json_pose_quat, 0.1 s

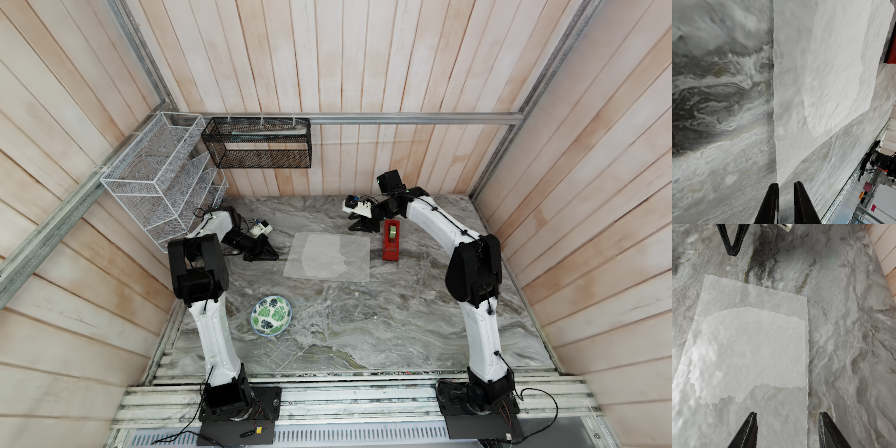R 481 -3 152, 15 75 -65, 99 -6 15, 41. L 412 267 56, -4 -71 -70, -3 -70 71, 9. Camera -51 62 800, 63 -1 -78, -2 -100 0
{"right": {"position": [0.481, -0.003, 0.152], "rotation": [0.233, -0.639, -0.644, -0.350], "gripper": 0.041}, "left": {"position": [0.412, 0.267, 0.056], "rotation": [0.388, 0.922, -0.021, -0.012], "gripper": 0.009}}

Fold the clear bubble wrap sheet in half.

{"done": true}
